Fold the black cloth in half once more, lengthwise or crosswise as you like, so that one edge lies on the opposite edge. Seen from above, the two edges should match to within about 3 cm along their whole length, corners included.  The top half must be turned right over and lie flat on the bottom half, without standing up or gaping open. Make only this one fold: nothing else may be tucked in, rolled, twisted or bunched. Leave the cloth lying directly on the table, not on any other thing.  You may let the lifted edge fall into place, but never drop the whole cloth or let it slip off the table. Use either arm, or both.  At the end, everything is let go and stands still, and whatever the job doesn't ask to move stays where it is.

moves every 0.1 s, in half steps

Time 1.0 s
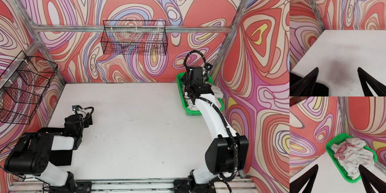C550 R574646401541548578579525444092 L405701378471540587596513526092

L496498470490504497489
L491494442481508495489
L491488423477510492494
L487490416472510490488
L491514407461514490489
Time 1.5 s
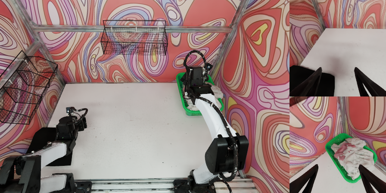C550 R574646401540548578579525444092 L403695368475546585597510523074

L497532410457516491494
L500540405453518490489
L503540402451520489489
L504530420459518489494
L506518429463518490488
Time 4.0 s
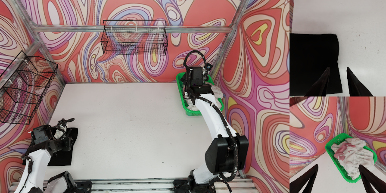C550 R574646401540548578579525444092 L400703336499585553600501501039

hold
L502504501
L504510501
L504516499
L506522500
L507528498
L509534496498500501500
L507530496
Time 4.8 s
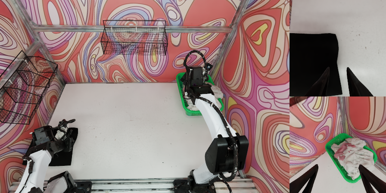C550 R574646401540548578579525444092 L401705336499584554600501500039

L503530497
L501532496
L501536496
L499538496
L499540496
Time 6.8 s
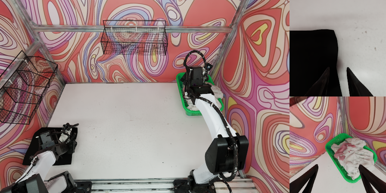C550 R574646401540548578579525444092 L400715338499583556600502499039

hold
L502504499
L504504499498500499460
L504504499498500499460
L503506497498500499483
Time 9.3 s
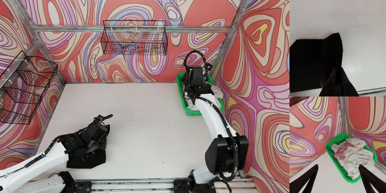C550 R574646401540548578579525444092 L450692334507585553600494496009

L528470510507492498491
L520472511509492498491
L514474510509492498491
L514476510508492500491
L516476510508494500491
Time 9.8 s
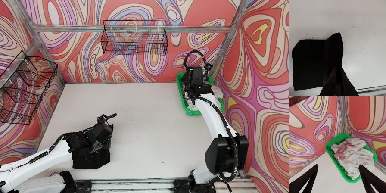C550 R574646401540548578579525444092 L455690334507585553600493497009

L515474512508494500491
L513476512508494500491
L507478512508494500491
L503480511508494500491
L499482510508496500491
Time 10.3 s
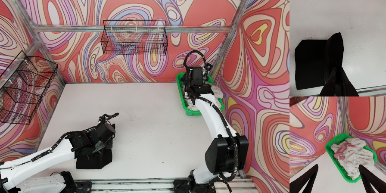C550 R574646401540548578579525444092 L457689334507585553600493498009

L499482510508496500491
L499482510508496500491
L499482510508496500491
L499482510506498500491
L500486508
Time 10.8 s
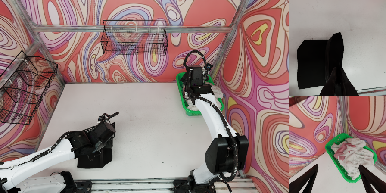C550 R574646401540548578579525444092 L457688335506583555600493499009

L498492506
L499496502
L498498501
hold
hold
L471494501499500487491
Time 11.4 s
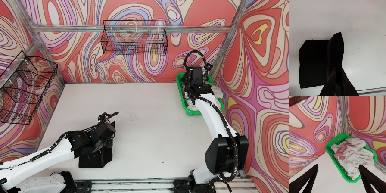C550 R574646401540548578579525444092 L457687335506583556600493499009

L444490502501500473491
L438494498499502471491
L441512489496508468491
L451528489493516463491
L464534488490518468491
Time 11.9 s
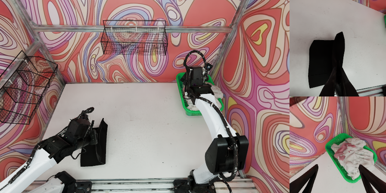C550 R574646401540548578579525444092 L442683337515579559597477507009

L470536488494522461491
L480538491498528454491
L489538489498524460491
L494536492503528455491
L501534496509532449491
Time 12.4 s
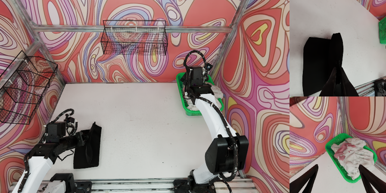C550 R574646401540548578579525444092 L428689337528577557590459511009

L501530496507526456491
L505534495509528457491
L515526498514530456491
L501528496514522454491
L512520495512520464491
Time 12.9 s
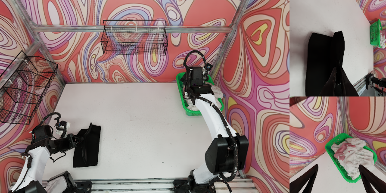C550 R574646401540548578579525444092 L419697338547569555578439510009

L519516492514520469491
L519516491512516472491
L515522490508512469491
L516522488506508470491
L516520486503508472491
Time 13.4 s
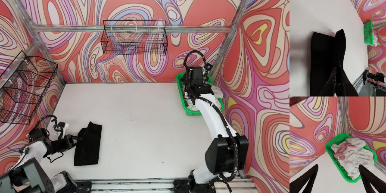C550 R574646401540548578579525444092 L417700339555562556573432504009

L519518484503508474491
L519518484501506473491
L519514484503506474491
L520508487503504474491
L522502487502504476491
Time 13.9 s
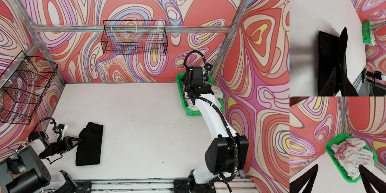C550 R574646401540548578579525444092 L415704338560559555569427502009

L526496488501504480491
L524496488501502482491
L524496488501502482491
L524496488501502482491
L524496488499502481491
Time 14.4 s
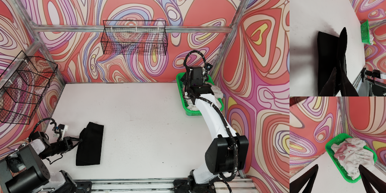C550 R574646401540548578579525444092 L416704338562557555567426500009

L522496487498500483491
L517496490499500487491
L510498492500500494491
L502498499
hold
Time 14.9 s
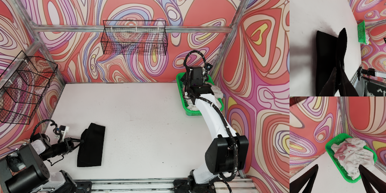C550 R574646401540548578579525444092 L419703337565553554563422501009

L498500501500500500524
L498500501500500500524
L498500501500500500519
hold
hold
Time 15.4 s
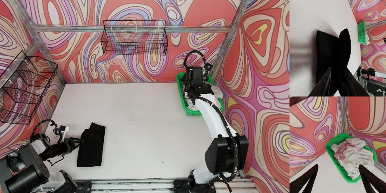C550 R574646401540548578579525444092 L419703336565553554562422501031

hold
L472486495501500513507
L446474486502500525507
L443474487501500527500
L458460479500504539509
L475450469494506546509
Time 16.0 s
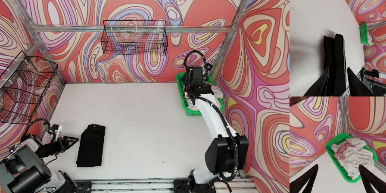C550 R574646401540548578579525444092 L411698335558558557570429500044

L484432465494504554513
L488424466493502558509
L496454470487500540505
L495484478486498523500
L491508485483496510500
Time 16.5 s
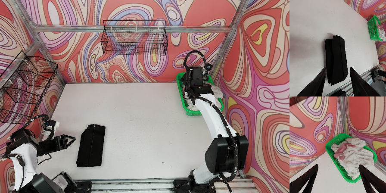C550 R574646401540548578579525444092 L411686331544569557586448497054

L490510491488496507500
L488506497492496508500
L490502499496498509500
L489498501498498508500
L491496504500498508500
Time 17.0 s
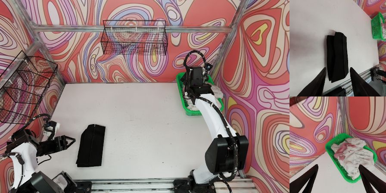C550 R574646401540548578579525444092 L410688330542573554586449502054

L493494504
L497496503
L497498503
hold
hold
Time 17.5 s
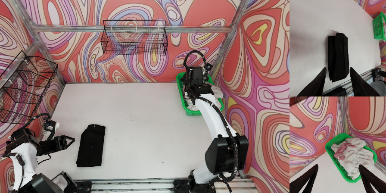C550 R574646401540548578579525444092 L409687330540574554587451502054

hold
hold
hold
hold
hold
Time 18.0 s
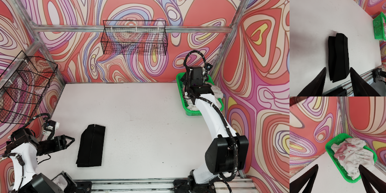C550 R574646401540548578579525444092 L409687330540574554587452502054

hold
hold
hold
hold
hold
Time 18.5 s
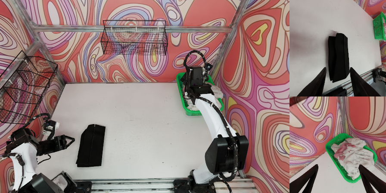C550 R574646401540548578579525444092 L409687330540574554587452502054

hold
hold
hold
hold
hold
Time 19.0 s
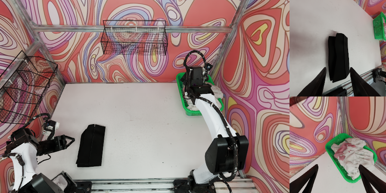C550 R574646401540548578579525444092 L409687330540574554587452502054

done
